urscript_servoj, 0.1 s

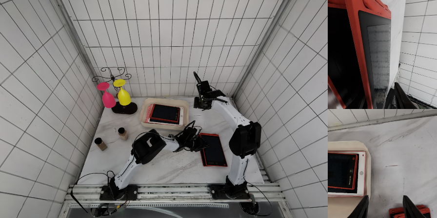R joints 17 112 106 -54 11 23, 476 -186 200, 52 -3 -86, -12 -99 -4, 49. L joints -56 132 76 25 29 -73, 252 -216 45, 0 -89 -45, -1 -45 89, 34. Camera -119 51 892, 63 0 -77, -1 -100 -1
servoj([0.3047, 1.9589, 1.8556, -0.9439, 0.1895, 0.3948]) # right
rq_move(119) # right
servoj([-0.9720, 2.3045, 1.3283, 0.4303, 0.5050, -1.2744]) # left
rq_move(161) # left

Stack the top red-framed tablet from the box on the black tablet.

rq_move(118) # right
servoj([-0.9270, 2.2783, 1.2187, 0.4436, 0.5322, -1.2460]) # left
